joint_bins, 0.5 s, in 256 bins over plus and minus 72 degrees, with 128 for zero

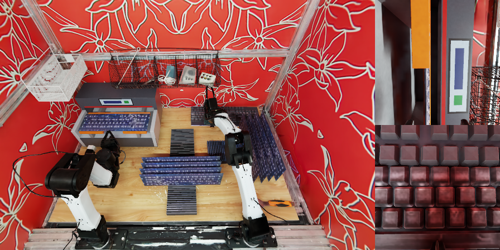R joints 12 151 130 -36 10 10, 627 -204 21, 58 -5 -81, -4 -100 3, 0. L joints -3 108 26 85 -20 -89, 429 336 147, 96 29 5, -5 0 100, 36. Camera -125 -60 873, 64 1 -76, -1 -100 -2

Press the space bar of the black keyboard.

128 122 130 120 128 128 0 128 134 140 121 128 128 102
